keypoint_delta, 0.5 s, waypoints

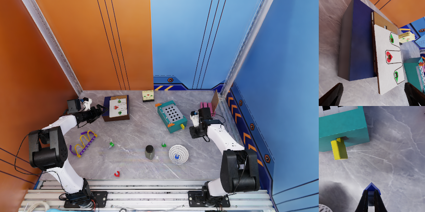R 212 791 467, -12 91 39, 97 2 25, 9. L -370 760 595, 46 60 66, 75 -66 7, 92. Camera 879, 0 76 65, 100 0 0

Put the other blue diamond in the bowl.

R449467385514486531496486524 L500499500503495500497502500
